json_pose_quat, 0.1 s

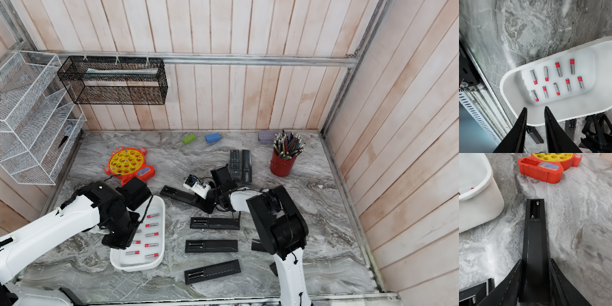R 395 15 19, 24 72 -65, 95 -33 -1, 40. L 197 187 117, 1 7 -100, 99 -16 0, 27. Camera -86 -97 879, 64 -1 -77, 2 -100 3
{"right": {"position": [0.395, 0.015, 0.019], "rotation": [0.247, -0.740, -0.525, -0.339], "gripper": 0.040}, "left": {"position": [0.197, 0.187, 0.117], "rotation": [0.025, -0.760, -0.649, -0.026], "gripper": 0.027}}

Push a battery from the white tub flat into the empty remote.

{"right": {"position": [0.402, 0.017, 0.021], "rotation": [0.238, -0.742, -0.518, -0.353], "gripper": 0.028}, "left": {"rotation": [0.026, -0.760, -0.648, -0.025]}}
